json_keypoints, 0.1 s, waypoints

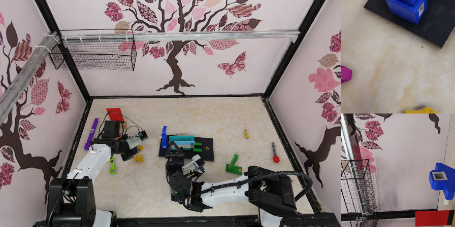R 252 51 204, 99 11 -2, -2 3 -100, 86. L 323 214 103, 39 -46 -79, -89 -42 -20, 24. Camera -126 64 894, 64 -1 -77, -3 -100 0
{"right": {"points": [133.0, 38.6, 206.0, 253.4, 49.8, 257.0, 251.3, 52.8, 151.2]}, "left": {"points": [275.5, 269.2, 197.9, 303.1, 204.5, 98.2, 342.5, 223.2, 106.9]}}

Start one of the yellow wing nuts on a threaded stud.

{"right": {"points": [140.7, 31.2, 215.5, 261.0, 45.4, 266.0, 258.3, 47.3, 159.3]}, "left": {"points": [297.3, 258.1, 218.6, 346.0, 188.5, 133.2, 363.1, 197.9, 137.7]}}
